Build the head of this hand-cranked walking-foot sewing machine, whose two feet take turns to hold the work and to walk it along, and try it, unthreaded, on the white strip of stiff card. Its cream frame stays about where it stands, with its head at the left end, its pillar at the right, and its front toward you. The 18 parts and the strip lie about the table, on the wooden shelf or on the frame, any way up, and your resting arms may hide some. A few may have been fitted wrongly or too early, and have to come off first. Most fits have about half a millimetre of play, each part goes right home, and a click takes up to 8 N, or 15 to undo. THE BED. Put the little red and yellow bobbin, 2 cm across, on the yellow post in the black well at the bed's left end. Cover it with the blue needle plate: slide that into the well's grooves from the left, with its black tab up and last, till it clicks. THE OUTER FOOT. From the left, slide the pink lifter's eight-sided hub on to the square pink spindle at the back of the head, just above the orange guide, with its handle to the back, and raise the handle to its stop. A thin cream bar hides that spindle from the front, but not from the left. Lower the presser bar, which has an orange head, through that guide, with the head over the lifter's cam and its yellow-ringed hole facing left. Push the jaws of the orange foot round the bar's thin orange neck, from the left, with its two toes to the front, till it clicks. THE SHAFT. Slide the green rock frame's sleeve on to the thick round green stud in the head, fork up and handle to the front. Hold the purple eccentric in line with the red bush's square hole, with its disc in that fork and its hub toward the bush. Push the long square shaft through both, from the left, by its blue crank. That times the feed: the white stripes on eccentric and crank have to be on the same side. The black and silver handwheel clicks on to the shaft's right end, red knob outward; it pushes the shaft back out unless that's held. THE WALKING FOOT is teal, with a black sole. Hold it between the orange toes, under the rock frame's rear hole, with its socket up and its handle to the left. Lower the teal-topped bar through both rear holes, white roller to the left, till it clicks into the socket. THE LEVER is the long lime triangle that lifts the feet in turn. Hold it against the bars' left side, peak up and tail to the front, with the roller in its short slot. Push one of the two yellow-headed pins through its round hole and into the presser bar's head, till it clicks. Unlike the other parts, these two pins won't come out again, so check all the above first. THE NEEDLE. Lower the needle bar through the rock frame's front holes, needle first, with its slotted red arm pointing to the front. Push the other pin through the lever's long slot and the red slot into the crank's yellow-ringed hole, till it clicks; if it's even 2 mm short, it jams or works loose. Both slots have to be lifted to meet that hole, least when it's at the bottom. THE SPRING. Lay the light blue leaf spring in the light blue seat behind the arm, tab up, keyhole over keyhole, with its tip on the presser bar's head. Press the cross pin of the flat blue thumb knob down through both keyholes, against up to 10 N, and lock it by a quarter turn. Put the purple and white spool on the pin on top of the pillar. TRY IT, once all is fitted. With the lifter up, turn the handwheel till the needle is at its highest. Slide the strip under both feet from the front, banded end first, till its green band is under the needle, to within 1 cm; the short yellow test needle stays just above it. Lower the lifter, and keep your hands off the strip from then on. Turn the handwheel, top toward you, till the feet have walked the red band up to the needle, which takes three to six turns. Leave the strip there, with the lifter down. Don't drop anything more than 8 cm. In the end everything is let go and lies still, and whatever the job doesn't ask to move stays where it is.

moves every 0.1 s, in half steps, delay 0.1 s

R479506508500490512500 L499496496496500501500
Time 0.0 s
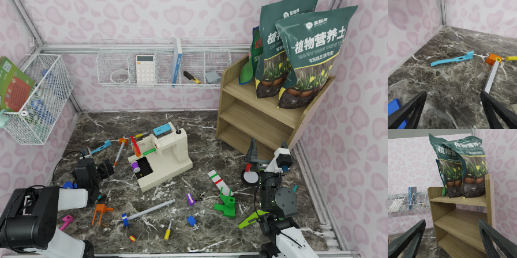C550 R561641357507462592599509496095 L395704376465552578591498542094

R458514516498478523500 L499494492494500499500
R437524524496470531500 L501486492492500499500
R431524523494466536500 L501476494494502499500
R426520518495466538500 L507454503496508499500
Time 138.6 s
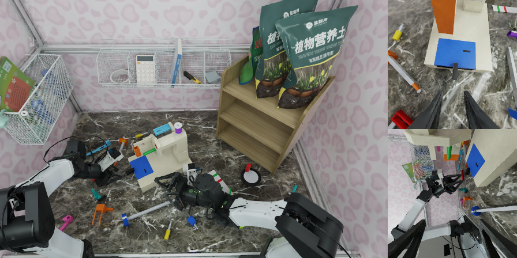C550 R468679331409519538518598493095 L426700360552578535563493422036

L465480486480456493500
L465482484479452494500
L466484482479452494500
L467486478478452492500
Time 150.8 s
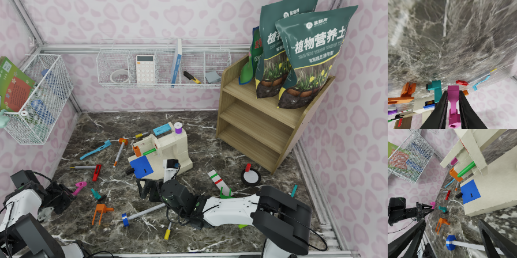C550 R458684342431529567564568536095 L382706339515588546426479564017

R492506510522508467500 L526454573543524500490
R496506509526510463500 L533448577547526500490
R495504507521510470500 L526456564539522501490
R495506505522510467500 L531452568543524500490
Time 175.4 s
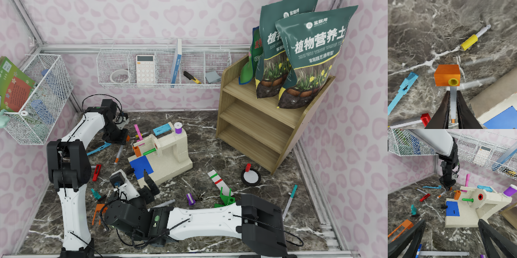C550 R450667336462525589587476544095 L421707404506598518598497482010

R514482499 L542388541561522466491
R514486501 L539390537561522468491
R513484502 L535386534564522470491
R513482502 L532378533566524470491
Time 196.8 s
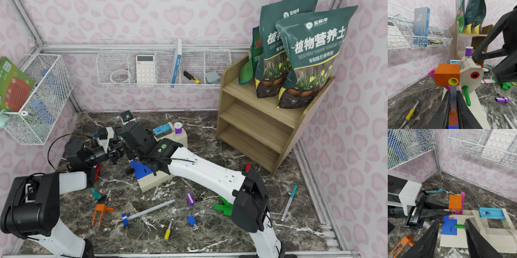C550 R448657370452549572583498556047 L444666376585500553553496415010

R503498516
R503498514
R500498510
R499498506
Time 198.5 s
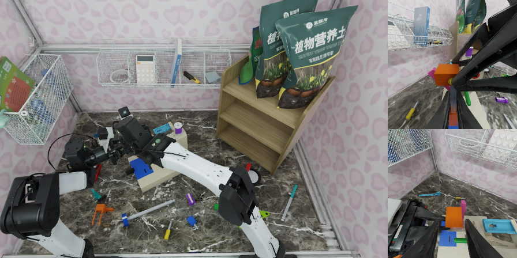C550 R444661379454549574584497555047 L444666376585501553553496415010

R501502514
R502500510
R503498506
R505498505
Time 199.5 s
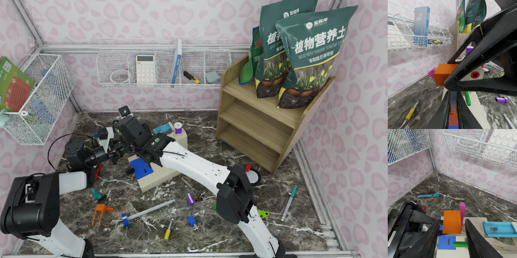C550 R444662380455549574584497554047 L444666376585501553553496415010

hold
hold
hold
R500502498500500500460
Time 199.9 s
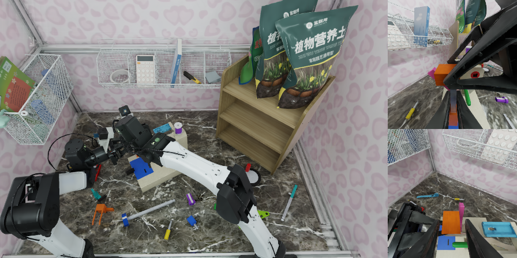C550 R444662381455549575585496553047 L444666376585501553553496415010

R500500498498500500460
R500502500500500498472
R500500500500500500472
R500500500500500500472
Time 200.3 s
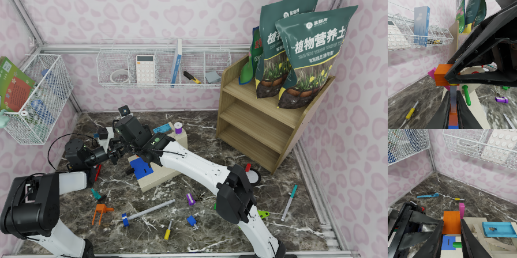C550 R444662381455549575585497553029 L444666376585501553553496415010

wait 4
L500498500502500500514
L500498500502500500509
L502496498502502500508
L506496491500508498500
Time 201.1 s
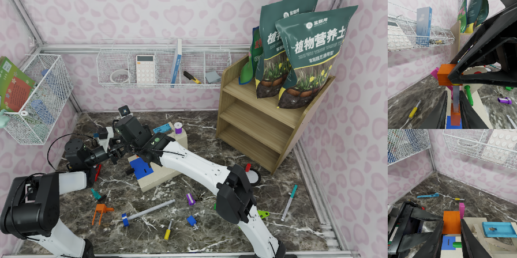C550 R444662381455549575584496553029 L444666377583501555555497417019

L496496480500508498500
L485496472500510498500
L473496462500512498500
L461496456500512498500
L454496451500512500500
L470490461502510500500
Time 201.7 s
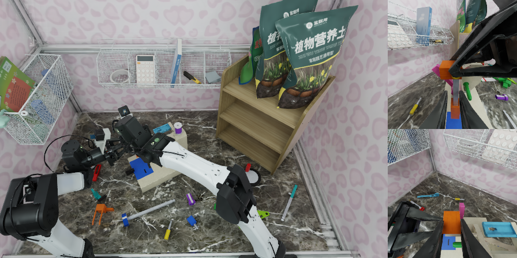C550 R444662380455549575584496554029 L439667375584501554554496416019

L493484471504510499500
L494490477502506500500
L489492482
L483492485502498500500
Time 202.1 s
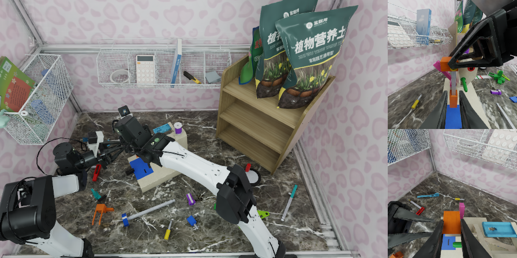C550 R444662380455549575584496554029 L436666371585501552552496415019

L483490485
L483492485
L485492486
L492492489
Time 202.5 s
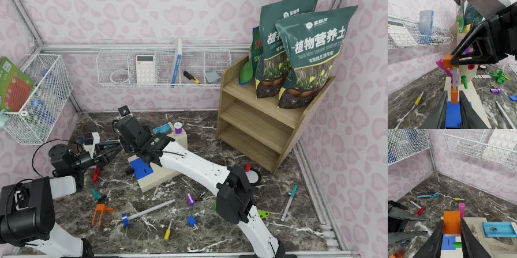C550 R444662380455549575584496554029 L433666370585501553553495415019

L498492490
L501492492
L501492492
L501492492
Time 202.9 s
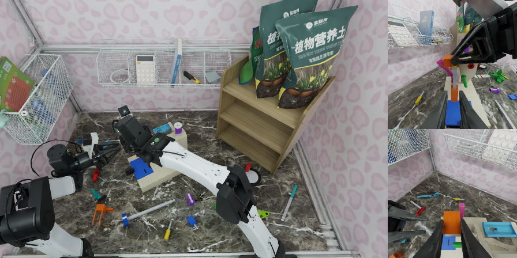C550 R444662380455549575584496554029 L432666370585501553553495415019

L501492494
L499490496
L500494498
hold
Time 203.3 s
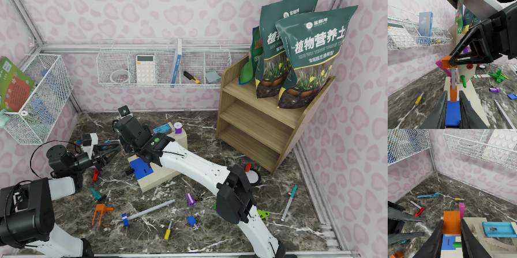C550 R444662380455549575584496554029 L432666369585501553553497415019

hold
hold
hold
R500504502501500504490
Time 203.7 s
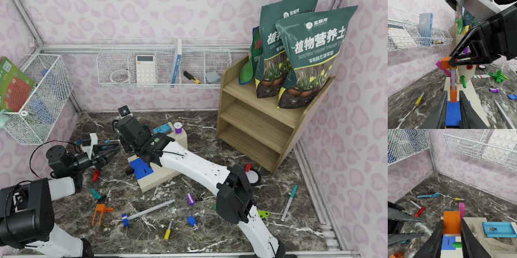C550 R444662380455549575584496554029 L432665369585501553553497415019

R499506504501500508490
R500512502501500508490
R500516502501500506490
R500508502
hold
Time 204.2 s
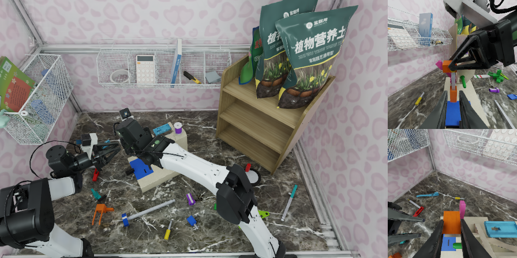C550 R444665380455549575585497553029 L432665369585501553553497415019

R500506502
R500508502
R500508502501500504490
R500510502
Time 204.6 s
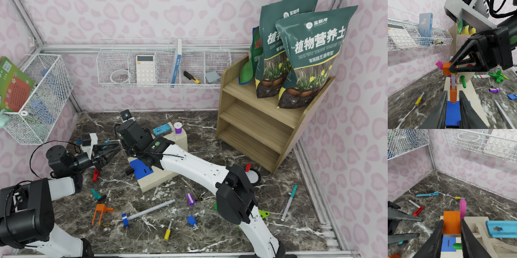C550 R444666380455548575585497553029 L432665369585501553553497415019

R500512502
R500514502
R500516502
R500518502
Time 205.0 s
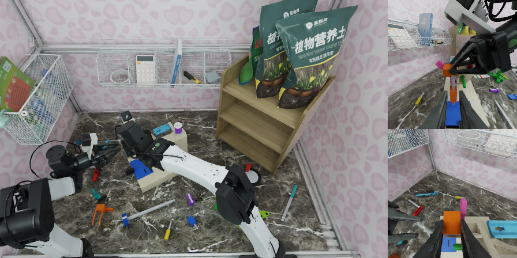C550 R444667380455548575585497553029 L432665369585501553553497415019

R500518502
R500520502
R502520500498500500490
R502522500
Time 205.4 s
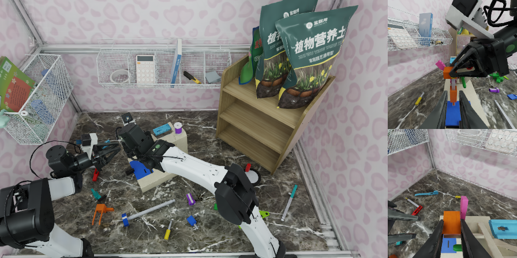C550 R444670380455548575585497553029 L432665369585501553553497415019

R502518500
R504518499
R504516499
R504514499
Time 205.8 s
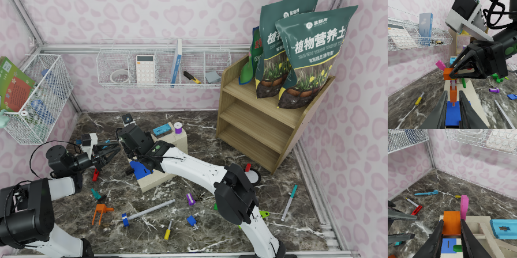C550 R444671380455548575585497553029 L432665369585501553553497415019

R502514500
R502512500
R502510500
R504510499
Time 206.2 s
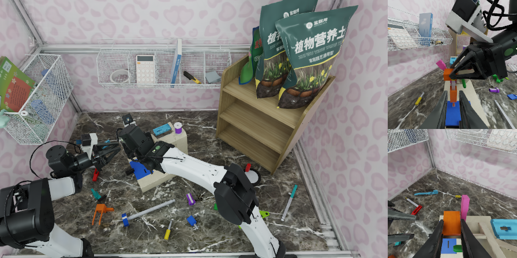C550 R444671380455548575585497553029 L432665369585501553553497415019

R504510499
R502510500
R502510500
R502510500
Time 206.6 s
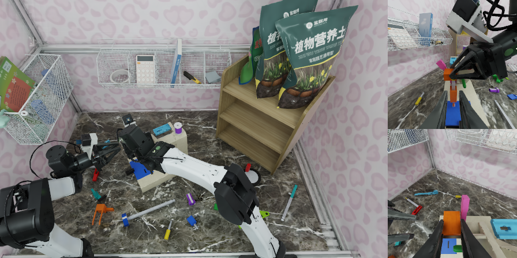C550 R444671380454548575585497553029 L432665369585501553553497415019

R500504500
R500498500500500500490
R500498500500500500528
R500500500500500500528
R500500500500500500524
R497500496
R495498493
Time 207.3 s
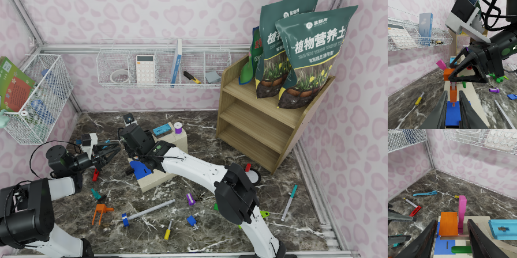C550 R445671381455548575585497553056 L432665369585501553553497415019

R493500493
R493500493
R495500495
R497500496
R497498496
R497500496
R498500498
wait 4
R504494487 L499530496487494505509
R508488476 L499560494473488509509
R510488476 L501562492473488509505
R521472461498500500500 L505572481470486516500
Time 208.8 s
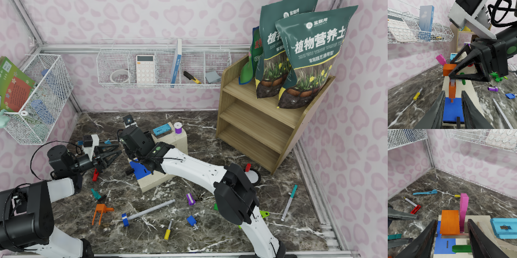C550 R445672380455548575585496553056 L432669369583506555555492417027

R531466448495498497500 L510584468465486521500
R528468454 L509564472473490519500
R549462469493500497500 L518552456476496525500
R571458487491504496500 L524548441475498529500
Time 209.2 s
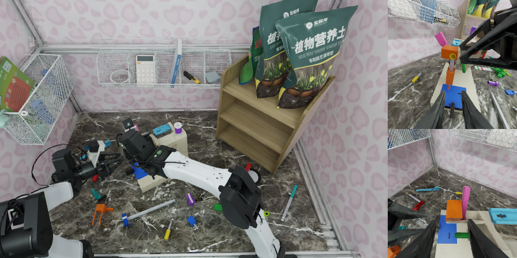C550 R446671374455550574584496554056 L433678365578520559562484423027

R574462494491504496500 L524538441478500526500
R584452503489506498500 L523536429479502530500
R593452509487506498500 L522540423476504533500
R583462507487506498500 L521536429477506531500
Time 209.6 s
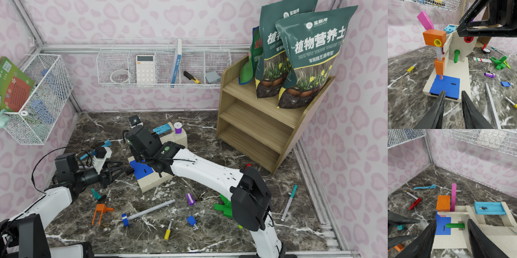C550 R455666374458553573585495552056 L436682357574536557565486425027

R581456508490506502500 L517534426478510533500
R579450508492506503500 L512536421476512537500
R561458501494504503500 L509524439483510530500
R542466498 L504514442485512531500
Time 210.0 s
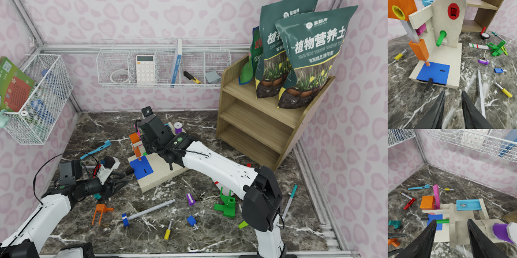C550 R465661377461555574587497548056 L440687346569553549564488424027

R525478491 L500512443484514535500
R516486489 L495514442483518540500
R514484489 L493516440483520542500
R515484491 L484524448482518544500
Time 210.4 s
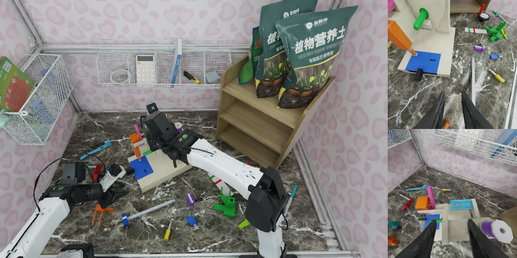C550 R468660378462556574588497547056 L441690337561568540561492421027

R513484492 L481526453480520544500
R509486494 L475526464482520544500
R506494499 L471528473482520546500
L468530479482520546500
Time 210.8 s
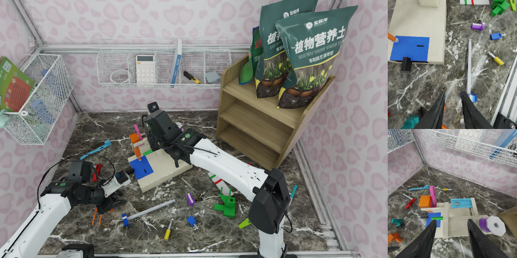C550 R469657376460556573588499548056 L439695331548583527554496416027

R502506502 L467528486484520546500
R500504502 L466526492486522545500
L465524496488524547500
L465520498488526547500
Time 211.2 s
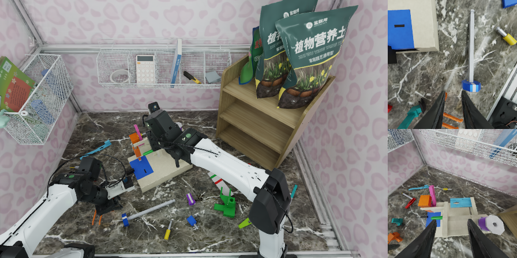C550 R470657376461556573588499548056 L435702328530594514547498411027

L463516499490526547500
L463510499492526546500
L465508498492528544500
L473502499494522534500
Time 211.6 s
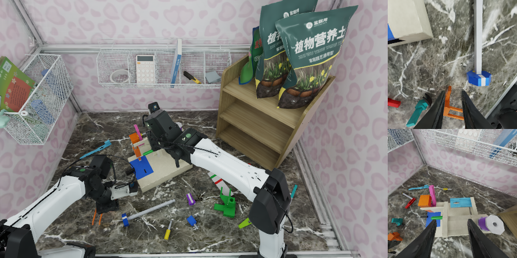C550 R470657376461556573588499548056 L430706328510599507535503406027

L473498499495520529500
L475494498495520529500
L477494498495522529500
L477494498493524530500
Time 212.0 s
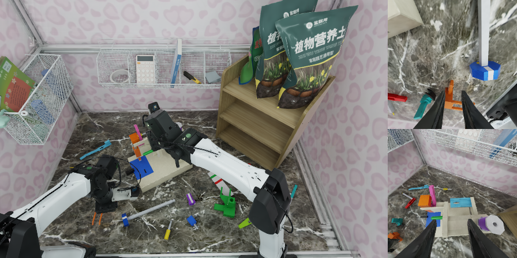C550 R470657376461556573588499548056 L427708327495600505525506403027

L475492498494524532500
L478490500493522530500
L484490499493524528500
L488490500493526526500
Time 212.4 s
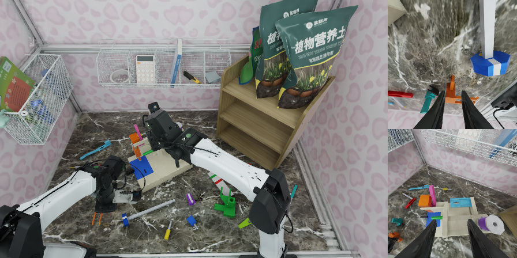C550 R470657376461556573588499548056 L424709327483599504515506401027

L492490499493520520500
L494490499494514513500
L496488499496508509500
L498490498495506505500
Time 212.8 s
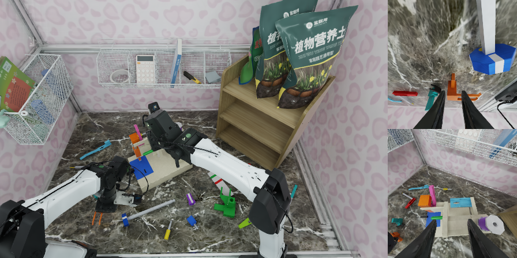C550 R470657376461556573588499548056 L423709327475597504506506400027

L500490498497504505500
L499492496496504503500
L499494496
L499496496
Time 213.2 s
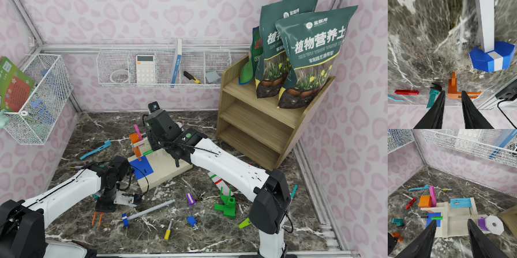C550 R469657376461556573588499548056 L423708327474596504504505400027

hold
hold
hold
hold
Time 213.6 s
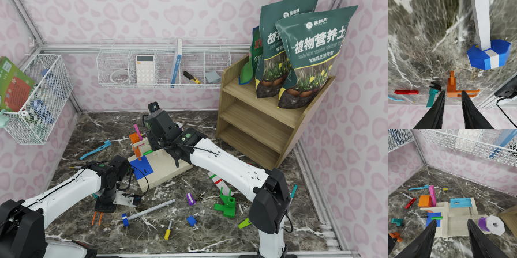C550 R469657376461556573588499548056 L423708326473596503503504400027

hold
L496516511504500499500
L491530518506502499500
L491532518506502499500
L486538511
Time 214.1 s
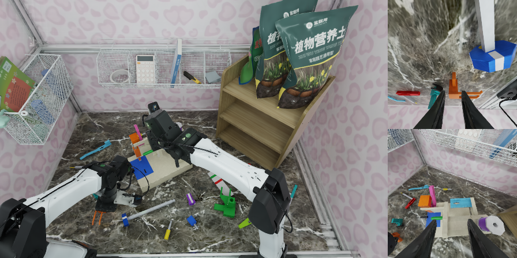C550 R469657376461556573588499548056 L423709327473596504502505400027

L485536509
L485536507
L489530504
L490526502
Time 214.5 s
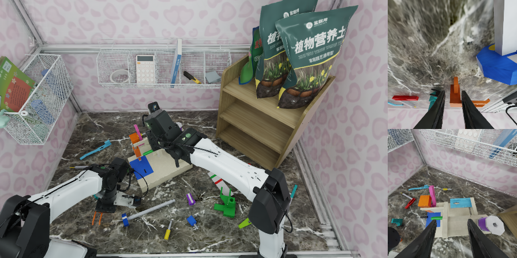C550 R469657376461556573588499548056 L421713328473596505501505400027

L489524496500498500500
L486524492
L486524490498496500500
L486524490498496500500
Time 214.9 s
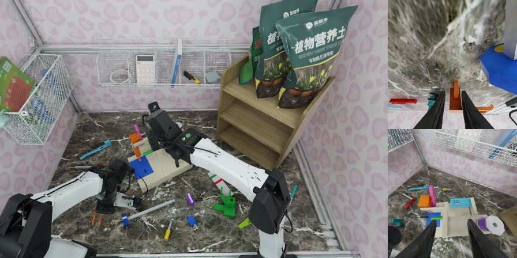C550 R469657376461556573588499548056 L420716328473596505500505400027

L489520494
L491516496
L493512495
L493510495
